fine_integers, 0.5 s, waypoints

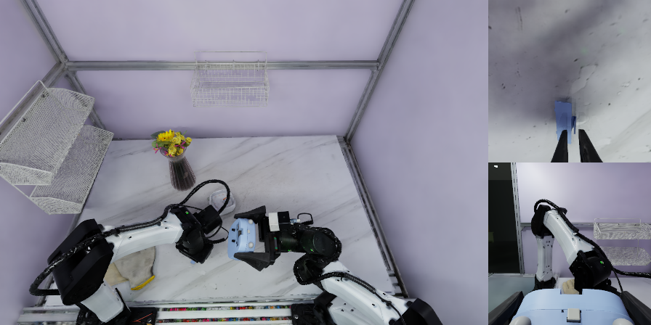R 132 -50 303, -1 96 26, 100 1 0, 89. L 182 90 27, 0 0 -100, -50 -86 0, 13. Camera -119 -52 889, 63 -2 -78, -2 -100 1
13187,-4961,30268,-10060,-10139,-13201,8950,18170,9017,2719,30322,-8186,47,1270

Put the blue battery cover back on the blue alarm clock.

13193,-4958,30255,-10067,-10137,-13195,4927,18086,9109,1676,30326,-8311,-36,1290
